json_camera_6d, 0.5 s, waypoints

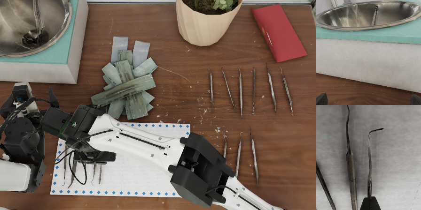R -154 142 834, -1 40 91, 100 3 0, 3. L -340 -28 828, -23 -79 56, 97 -15 18, 92. Camera 850, 1 -40 -92
{"right": {"position": [-0.154, 0.142, 0.834], "rotation": [0.031, -0.914, 0.404, 0.999, 0.032, -0.004], "gripper": 0.003}, "left": {"position": [-0.340, -0.028, 0.828], "rotation": [0.063, -0.589, -0.806, 0.971, -0.150, 0.185], "gripper": 0.092}}

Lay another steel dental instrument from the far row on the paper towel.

{"right": {"position": [-0.152, 0.144, 0.838], "rotation": [0.024, -0.914, 0.404, 1.000, 0.026, -0.001], "gripper": 0.013}, "left": {"position": [-0.340, -0.028, 0.828], "rotation": [0.062, -0.589, -0.806, 0.971, -0.150, 0.185], "gripper": 0.092}}
